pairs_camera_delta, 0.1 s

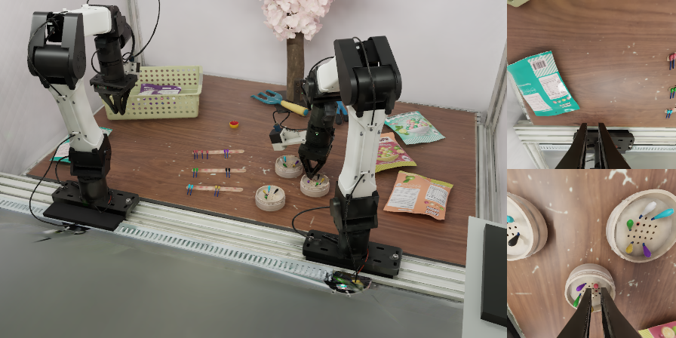R 141 6 1392, -10 79 60, 34 -54 77, 14. L -345 -154 1462, 2 81 59, 95 17 -26, 15. Camera 828, 0 -83 -56

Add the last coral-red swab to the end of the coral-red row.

R: position x=-1 y=+6 z=+4 rotation rx=-1.5 ry=+1.2 rz=+0.9 | L: position x=+0 y=+0 z=+0 grip=+1
